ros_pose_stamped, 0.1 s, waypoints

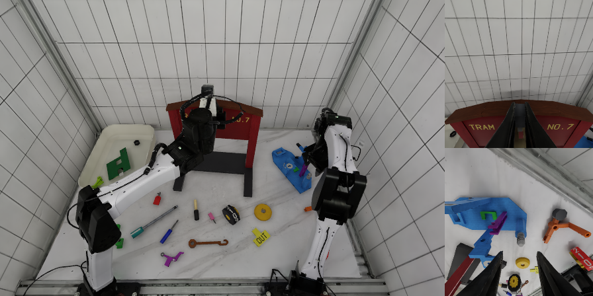R 399 -417 138, 1 0 -100, -88 -47 -1, 51. L 476 -32 406, 99 -10 3, -10 -99 -1, 13. Camera -120 -62 880, 64 0 -76, 0 -100 0
right_pose: {position: {x: 0.3993, y: -0.4171, z: 0.1379}, orientation: {x: -0.858, y: 0.514, z: -0.006, w: 0.003}}
right_gripper: {position: 0.0507}
left_pose: {position: {x: 0.4758, y: -0.0318, z: 0.4059}, orientation: {x: 0.696, y: -0.038, z: 0.717, w: 0.034}}
left_gripper: {position: 0.0134}

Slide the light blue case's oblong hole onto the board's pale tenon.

right_pose: {position: {x: 0.3994, y: -0.4167, z: 0.1382}, orientation: {x: -0.858, y: 0.513, z: -0.004, w: 0.002}}
right_gripper: {position: 0.0500}
left_pose: {position: {x: 0.4782, y: -0.0329, z: 0.4074}, orientation: {x: 0.697, y: -0.038, z: 0.715, w: 0.030}}
left_gripper: {position: 0.0000}
